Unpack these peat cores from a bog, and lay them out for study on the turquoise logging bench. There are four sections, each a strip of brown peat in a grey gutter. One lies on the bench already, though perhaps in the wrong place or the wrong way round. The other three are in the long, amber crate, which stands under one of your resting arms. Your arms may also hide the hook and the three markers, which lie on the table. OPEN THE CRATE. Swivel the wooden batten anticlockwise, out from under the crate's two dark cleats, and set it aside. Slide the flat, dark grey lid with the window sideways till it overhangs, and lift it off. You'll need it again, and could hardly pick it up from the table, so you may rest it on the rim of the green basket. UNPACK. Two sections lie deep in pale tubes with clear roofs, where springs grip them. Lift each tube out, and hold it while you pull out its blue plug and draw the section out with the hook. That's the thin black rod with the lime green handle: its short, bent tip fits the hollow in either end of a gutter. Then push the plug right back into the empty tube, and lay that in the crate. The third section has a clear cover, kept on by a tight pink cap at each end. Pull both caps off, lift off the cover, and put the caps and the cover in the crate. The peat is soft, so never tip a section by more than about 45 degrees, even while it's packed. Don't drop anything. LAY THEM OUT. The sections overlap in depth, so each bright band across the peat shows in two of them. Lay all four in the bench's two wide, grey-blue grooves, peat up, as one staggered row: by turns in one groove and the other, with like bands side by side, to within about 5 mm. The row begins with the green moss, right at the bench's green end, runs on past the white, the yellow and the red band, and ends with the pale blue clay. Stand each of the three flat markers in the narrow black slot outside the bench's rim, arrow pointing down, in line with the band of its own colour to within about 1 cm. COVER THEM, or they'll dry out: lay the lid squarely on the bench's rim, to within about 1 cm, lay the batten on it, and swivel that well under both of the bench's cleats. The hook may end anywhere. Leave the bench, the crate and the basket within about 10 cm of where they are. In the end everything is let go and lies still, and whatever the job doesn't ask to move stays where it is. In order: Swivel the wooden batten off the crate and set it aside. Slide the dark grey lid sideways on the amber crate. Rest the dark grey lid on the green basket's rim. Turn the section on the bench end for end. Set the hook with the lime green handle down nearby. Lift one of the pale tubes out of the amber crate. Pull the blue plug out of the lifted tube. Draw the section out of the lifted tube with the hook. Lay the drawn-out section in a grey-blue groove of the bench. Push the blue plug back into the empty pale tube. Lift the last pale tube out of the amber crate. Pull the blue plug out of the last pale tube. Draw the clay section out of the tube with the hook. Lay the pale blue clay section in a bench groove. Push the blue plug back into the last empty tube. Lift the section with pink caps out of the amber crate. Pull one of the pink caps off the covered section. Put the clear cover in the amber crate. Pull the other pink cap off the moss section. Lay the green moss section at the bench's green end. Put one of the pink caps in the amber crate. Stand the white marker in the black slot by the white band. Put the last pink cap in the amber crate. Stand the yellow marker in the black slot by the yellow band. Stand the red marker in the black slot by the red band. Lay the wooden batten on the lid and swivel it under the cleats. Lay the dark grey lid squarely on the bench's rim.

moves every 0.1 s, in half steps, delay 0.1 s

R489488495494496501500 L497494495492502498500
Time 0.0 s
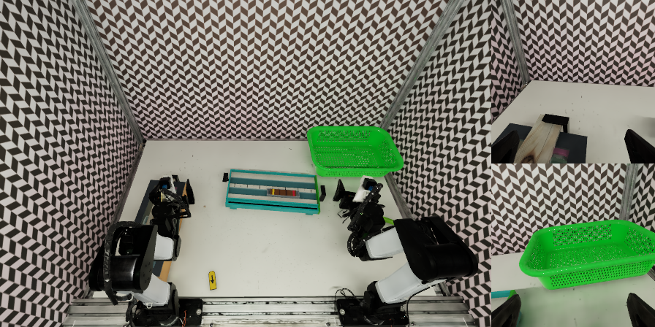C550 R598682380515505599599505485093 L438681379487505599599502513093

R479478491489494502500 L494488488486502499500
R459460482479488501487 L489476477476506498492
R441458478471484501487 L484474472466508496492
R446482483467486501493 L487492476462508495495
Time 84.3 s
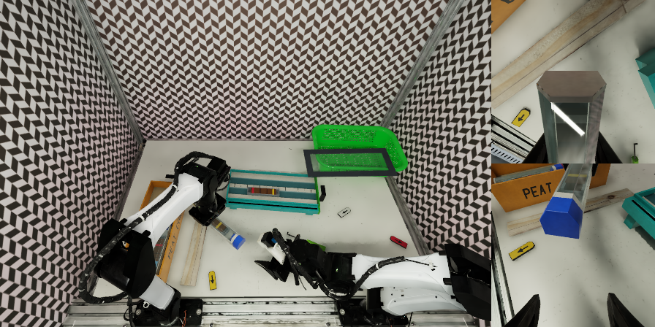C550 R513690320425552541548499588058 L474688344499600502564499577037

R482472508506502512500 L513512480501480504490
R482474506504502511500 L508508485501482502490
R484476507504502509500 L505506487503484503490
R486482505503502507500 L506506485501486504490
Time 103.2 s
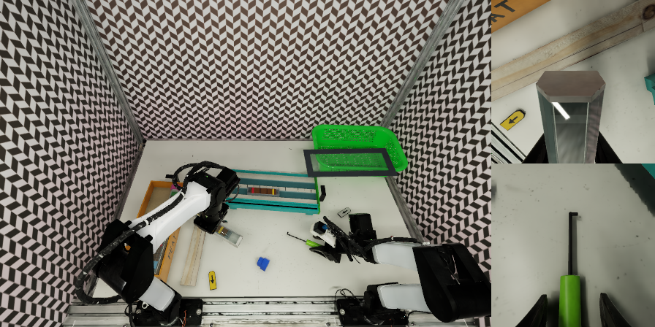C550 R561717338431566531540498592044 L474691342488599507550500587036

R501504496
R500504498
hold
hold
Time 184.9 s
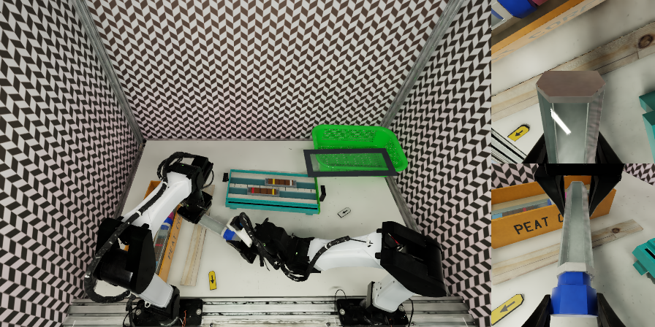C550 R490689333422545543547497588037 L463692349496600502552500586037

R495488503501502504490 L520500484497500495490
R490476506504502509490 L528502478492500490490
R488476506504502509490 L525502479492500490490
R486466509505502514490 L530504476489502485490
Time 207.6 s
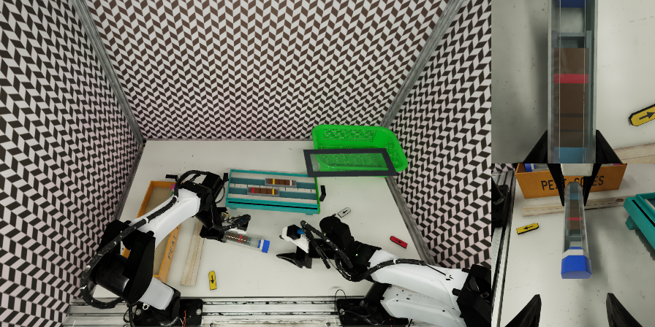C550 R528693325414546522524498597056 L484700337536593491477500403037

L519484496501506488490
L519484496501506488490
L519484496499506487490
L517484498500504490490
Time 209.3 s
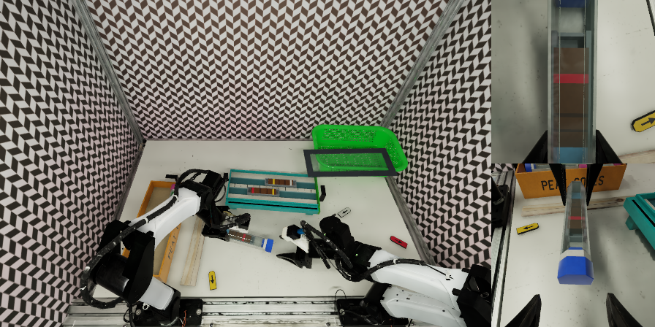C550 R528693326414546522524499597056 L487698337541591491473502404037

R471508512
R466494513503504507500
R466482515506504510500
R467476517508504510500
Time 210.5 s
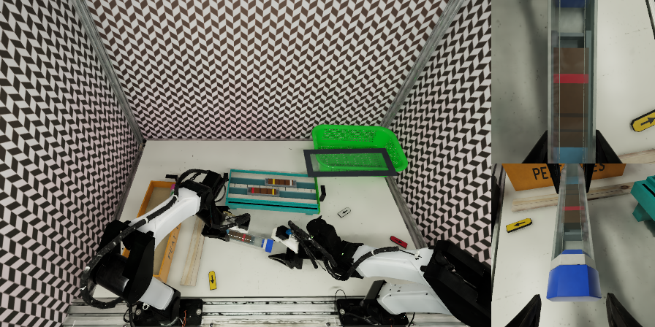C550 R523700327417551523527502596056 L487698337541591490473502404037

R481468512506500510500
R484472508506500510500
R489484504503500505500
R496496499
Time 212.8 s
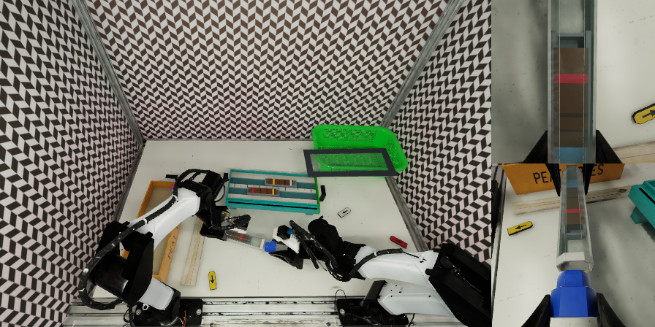C550 R523698327416550524528502596037 L485698338536593493474503404037

R526522487496498493490 L485510501500496508490
R518520484495496495490 L488508499499496506490
R513514487497496495490 L490508500
R511510488 L492508500
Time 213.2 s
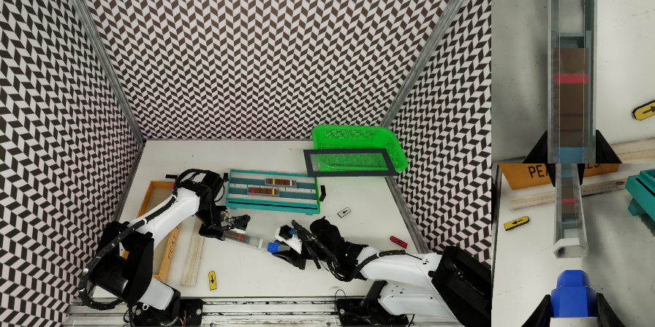C550 R525700327418552524530503595037 L484698338534594493474503403037

R511510488 L492508500
R511510488 L494508499
R509510490 L495506497
R508508492 L497506497
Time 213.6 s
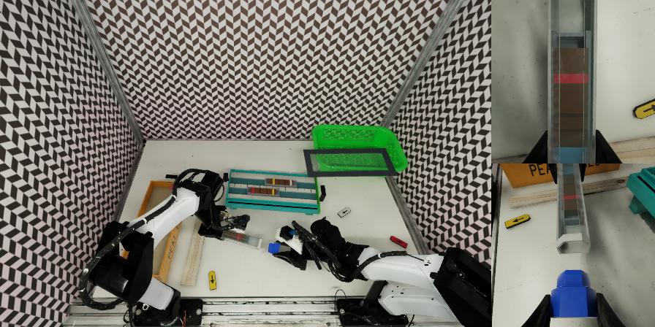C550 R526700326418552524529503596037 L483699338534594494475503403037

R503504497 L497506497
L499506496
L499506496
L499504496
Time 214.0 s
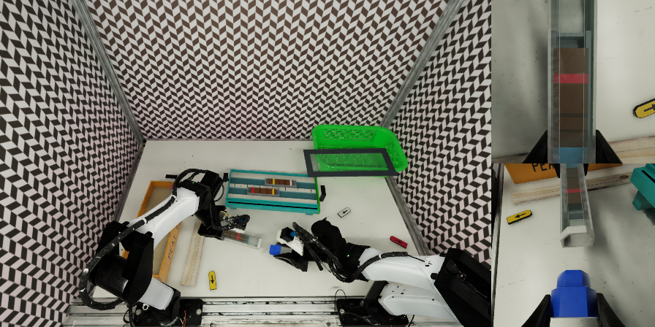C550 R527701325418553522528503596037 L483699338533594494475502403037

L500504498
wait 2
R493500488
R483500476
R469498456501502502490
R459494439
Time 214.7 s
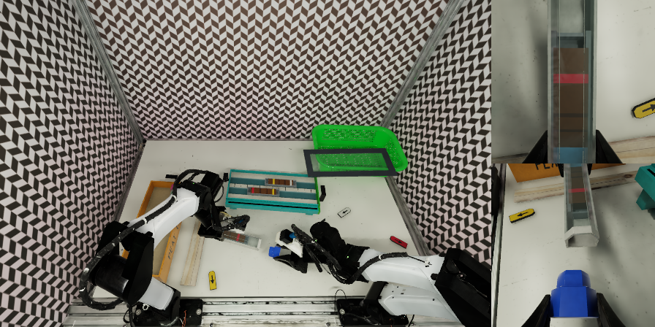C550 R526702323418554521526503596037 L482699338533594493476502403037

R468490460503508507490
R467486468502514509490
R461486466502516509490
R450488449502514509490
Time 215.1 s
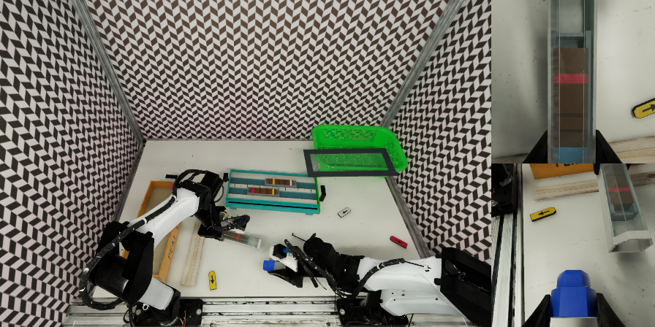C550 R520702312418554518523502597037 L482699338533594493476502403037

R449494445503514507490
R447492453502518509490
R440486457503518513490
R437484471504520517490
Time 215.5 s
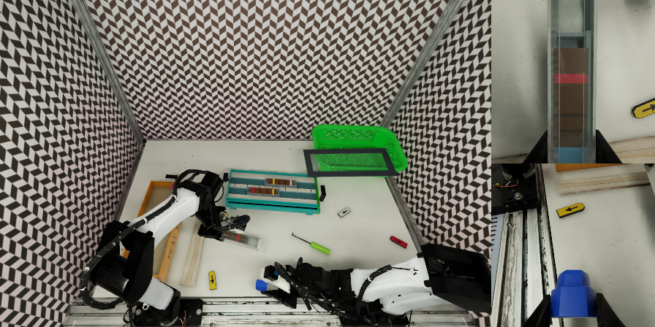C550 R514706299419557516520501598037 L482699338533594493476501403037

R441488480504520519490
R470490522504518519490
R495490556504516519490
R508486572504512519490
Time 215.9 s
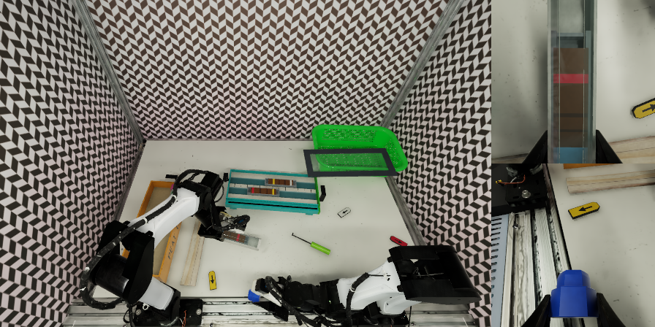C550 R509709295419555520524500597037 L482699338533594493476501403037

R522496573505506515490
R526498566506498512490
R528496564506494512490
R528492564507492512490
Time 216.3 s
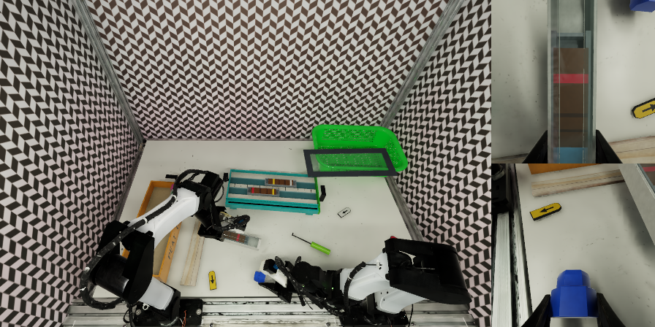C550 R515711309419552527532501595037 L482699338533594493476501403036

R527494560507490512490
R523494551508488510490
R515492534506488508490
R509494525506486508490
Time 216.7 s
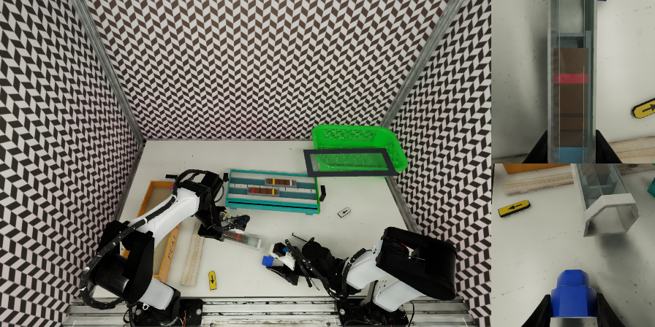C550 R522712321418550529533501594037 L482699338533594493476501403036

R506500520506488508490
R508504520505492505490
R504502517505492505490
R501494515506494508490
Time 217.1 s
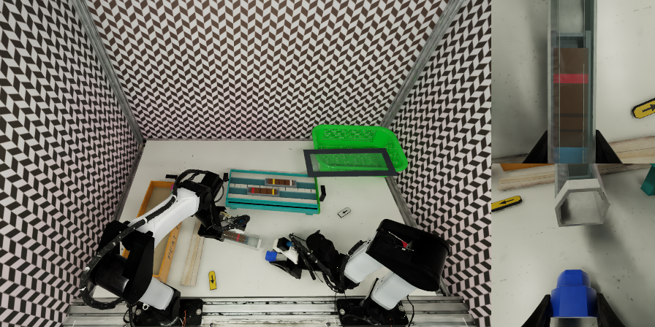C550 R525714325417549526531501595037 L482699338533594493476501403036

R499496512507494506490
R494500507505496505490
R493504504505496505490
R491508504505498505490
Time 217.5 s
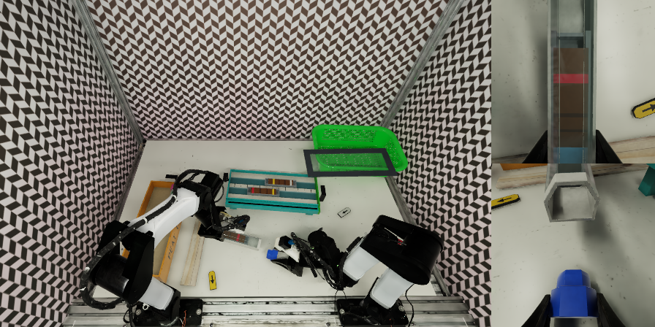C550 R526715326416549525529501596037 L482699338533594493476501403036

R493504504505498505490
R495500505
R497500503
hold
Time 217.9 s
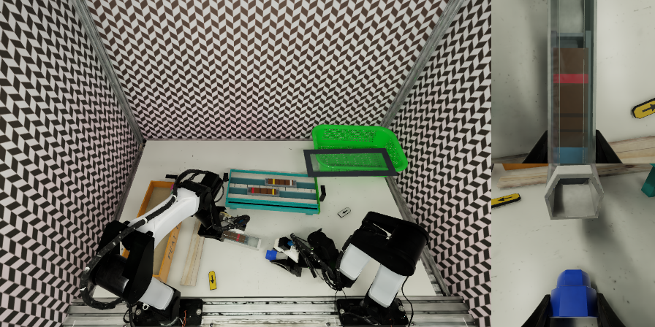C550 R525716326415547525528500596037 L482699338533594493476501403036

hold
hold
hold
hold
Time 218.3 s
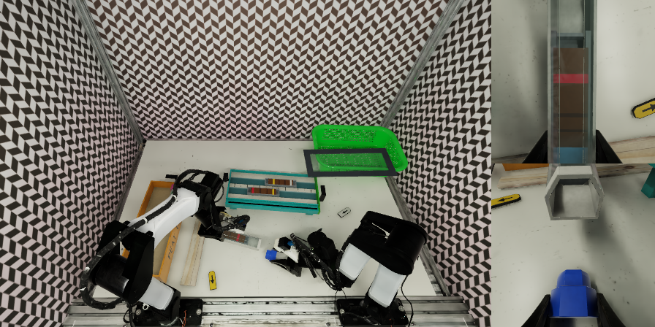C550 R525716327415546525528500596037 L482699338533594493476501403036

hold
hold
R500500502500502500518
R500500502500502500518
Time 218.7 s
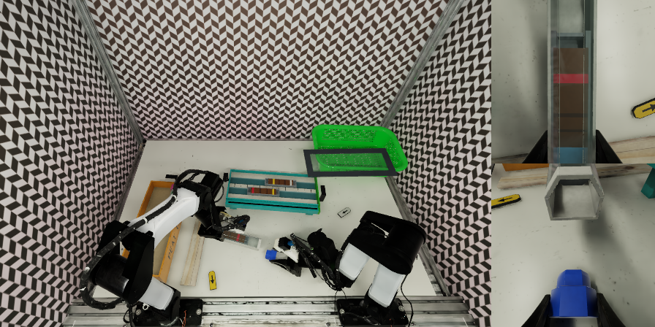C550 R525716327415546525528499596039 L482699338533594493476501403036

R500500502500502500513
hold
hold
hold
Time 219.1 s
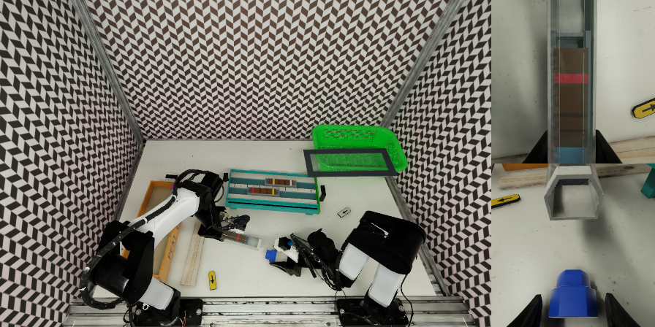C550 R525716327415546525528499596054 L482699338533594493476501403036

R504494499
R509490498
R514480495
R521476490
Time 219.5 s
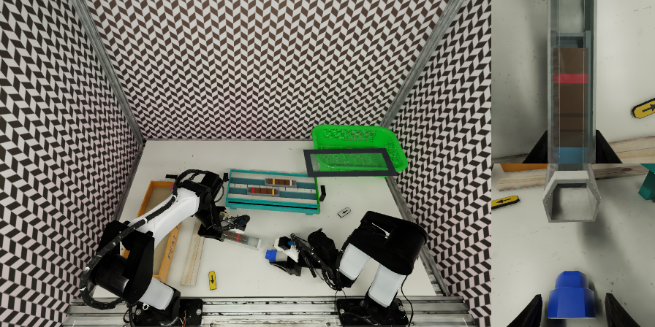C550 R525715327415545526528499596054 L482699338533594493476501403036

R530470486
R538472480495498495500
R539478480492498490500
R539490480489498485500
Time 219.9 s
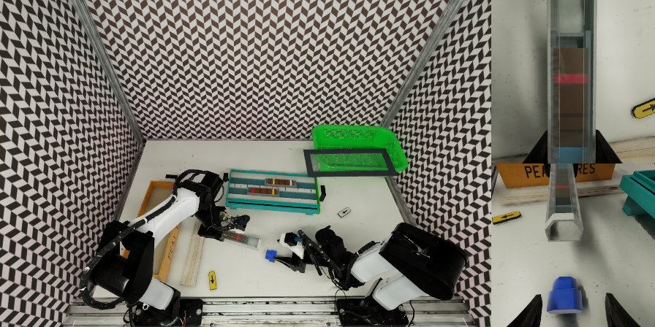C550 R528706328414541530531496595054 L482699338533594493476501403036

R553498484484500480494
R564494490481504475494
R577490497481506475491
R583494495479504475494
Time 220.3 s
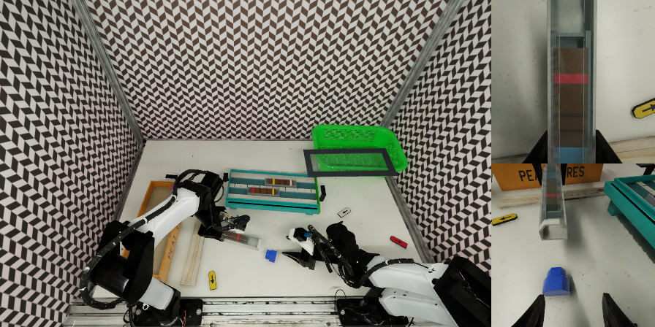C550 R535699330417543535536494593047 L482699338533594493476501403036

R581514486475502474500
R583528480473500473500
R581528480477498476500
R576522483480498481500
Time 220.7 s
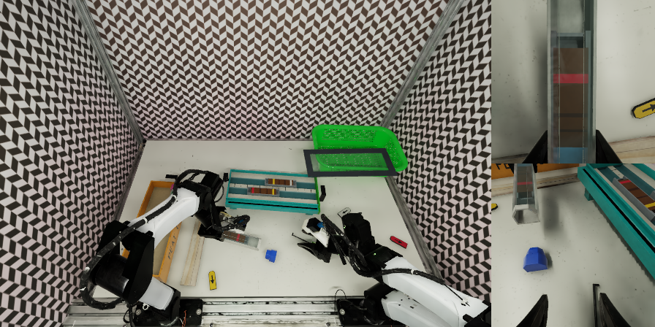C550 R549697335426554540544495590043 L482699338533594493476501403036

R562524482483496486500
R546526480486494489500
R536528480488492491500
R528522484491492494500
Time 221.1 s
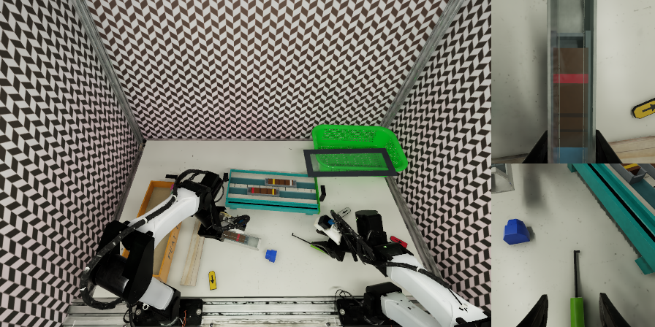C550 R561701336433562540549496587043 L482699338533594493476501403036

R521514489495494497500
R509502490498492500500
R500502490500492502500
R496504489497492503500
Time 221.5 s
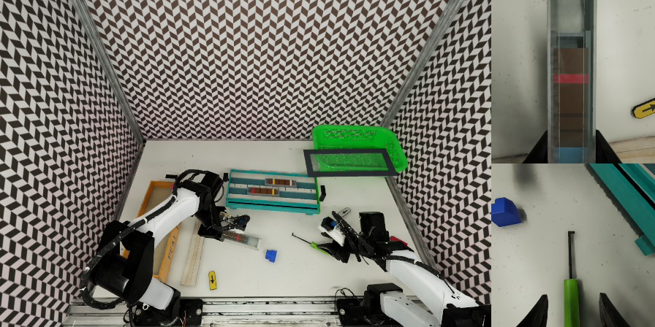C550 R565705336436567538549497587043 L482699338533594493476501403036

R496510489497494505500
R496512491499494506500
R496512491499496506500
R494514488499496504500
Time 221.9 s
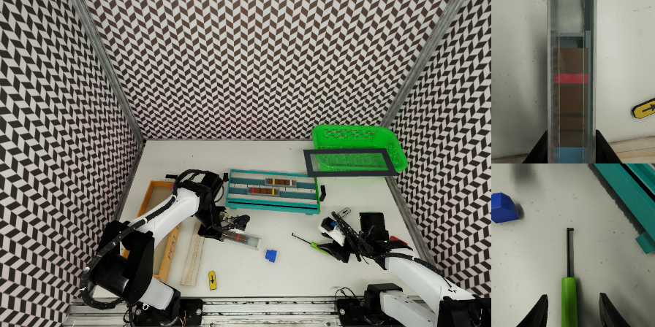C550 R566707336436567537549497587043 L482699338533594493476501403036

R495510486497496503500
R494506488497496503500
R495504486497496505500
R495502486497496505500
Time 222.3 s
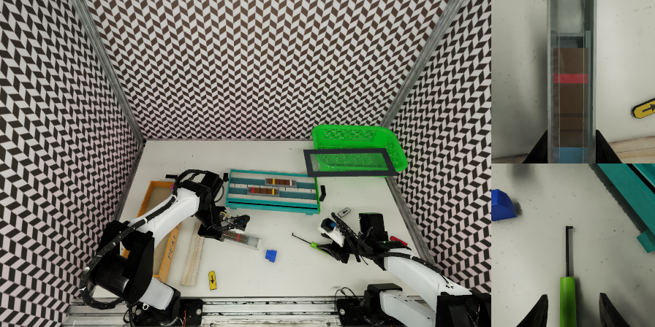C550 R566708336436567538549497587043 L482699338533594493476501403036

R493502486497494505500
R493502484497494505500
R493502484497496503500
R495502486
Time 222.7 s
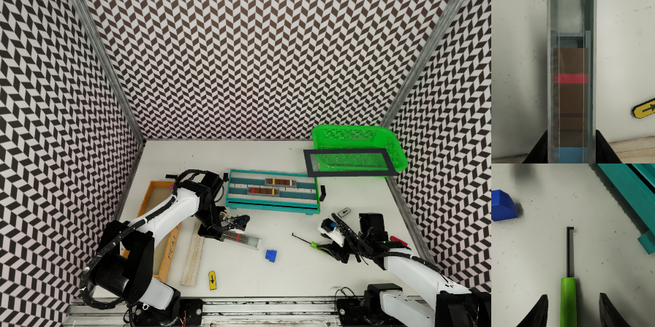C550 R566708336435566537548497588043 L482699338533594493476501403036

R496502491
R497500493
R499502496
hold
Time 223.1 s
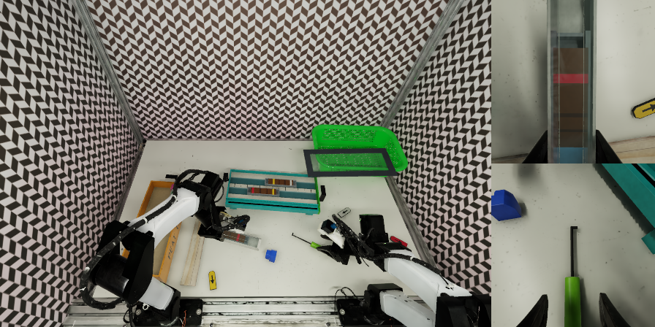C550 R565709335434566536547498588043 L482699338533594493476501403036

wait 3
R500512502498498500500
R500524502
R499530504
R498528508
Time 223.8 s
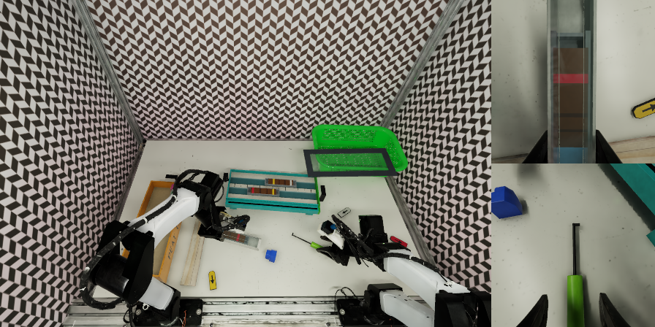C550 R565711334434567535547501588043 L482699338533594493476501403036

R497518512508498500500
R498510518512498501500
R498508518512498501500
R498510516510498500500
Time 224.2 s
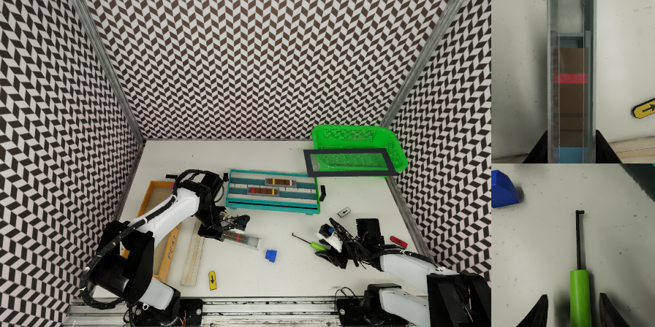C550 R565716333435568533547503588043 L482699338533594493476501403036

R499510514510498500500
R499506514508498500500
R497500512508498500500
R497496514508498500500
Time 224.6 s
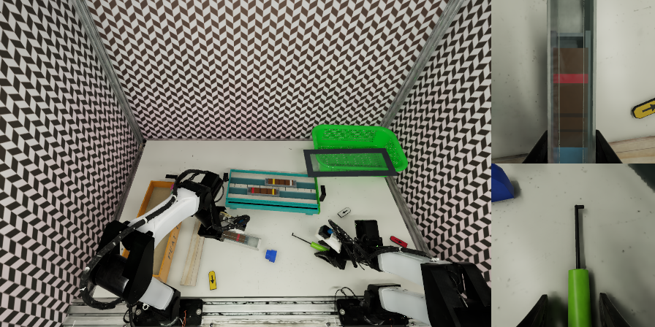C550 R565718333434568533547502588043 L482699338533594493476501403036

R498496510508498500500
R498498508506498501500
R499498506
R499498506
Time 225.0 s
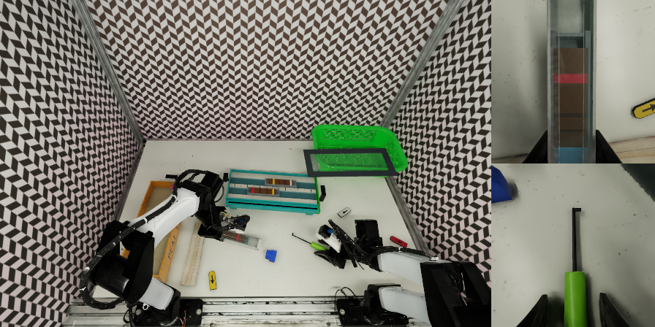C550 R565718334434567535547500588043 L482699338533594493476501403036

R499498504
hold
hold
hold
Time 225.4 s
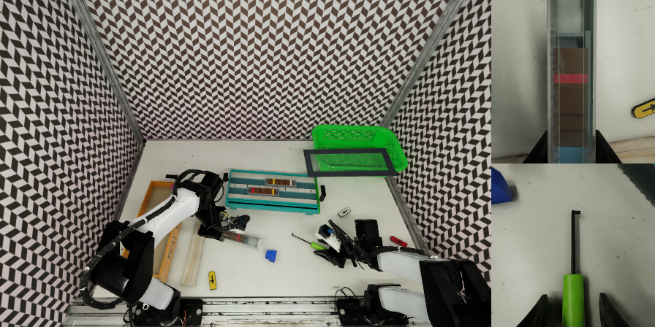C550 R565718335434566535546499589043 L482699338533594493476501403036

hold
hold
R500500500498500500465
R500500500498500500465
R500500500500500500483
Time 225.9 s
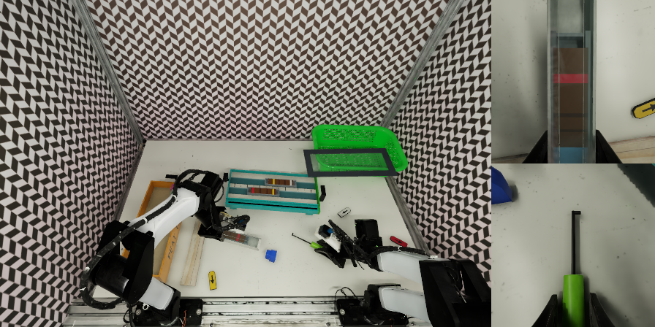C550 R565718335434566535546499589021 L482699338533594493476501403036

R502500500500500500492
R500500500500500500492
R500500500500500500492
R500490500 L509496498499502496490
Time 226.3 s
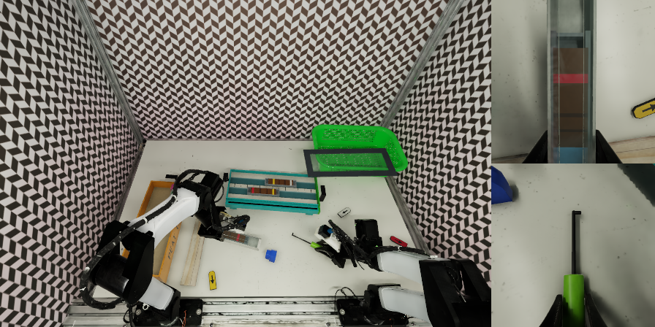C550 R565718335434566535546499589017 L482699338533594493476501403036

R500480500 L520492494498504489490
R499474498493500503490 L528488494497504485490
R496470499488498506490 L534486494498504481490
R493464494474494513490 L528488494499504485490
R490460483463490518490 L521492497500504490490
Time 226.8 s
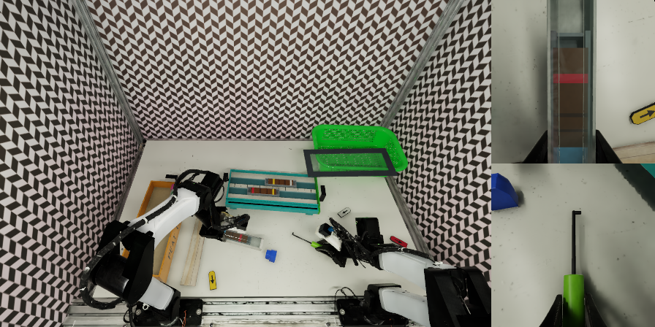C550 R565715334433566532545502589017 L485699337538592491475501403036

R486460474456490523490 L513494497499502494490
R480460461451488525490 L509496498
R477464449449488525490 L507496497
R475462447447488527490 L507496497
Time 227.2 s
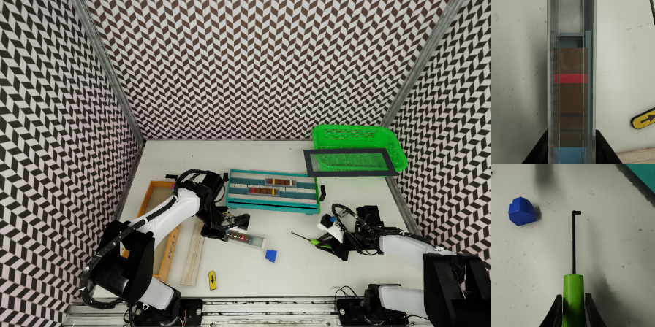C550 R563709334426565517540522589017 L486698337540591491474502403036

R473462447447488527490 L505496497
R471462448447488527490 L504498499
R469460450445488524490
R466460451445490524490
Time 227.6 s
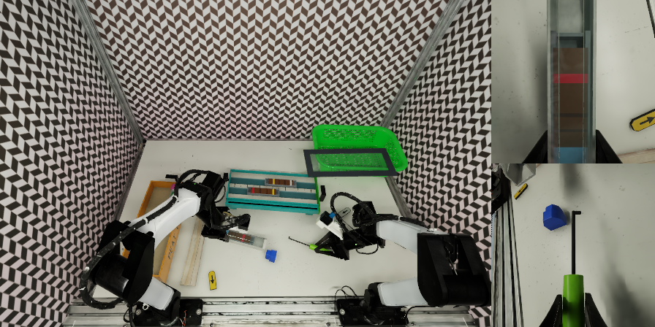C550 R560705328419558498532548582017 L487698336541591490474502404036

R463458454446490522490
R461456458446490522490
R459454464444490522490
R460454470444490522490
